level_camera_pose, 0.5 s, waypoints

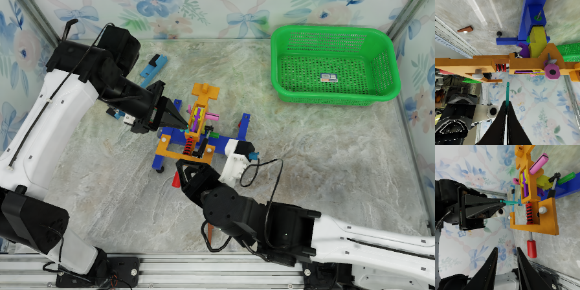R -67 568 191, -63 36 69, 38 92 -13, 31. L -82 569 289, 74 65 -14, 25 -7 97, 3. Camera 844, -1 92 39, 100 1 0
R483642298437536569538592487031 L480642322574565486525493597003

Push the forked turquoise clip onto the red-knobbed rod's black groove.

L482645322577561482524498597000
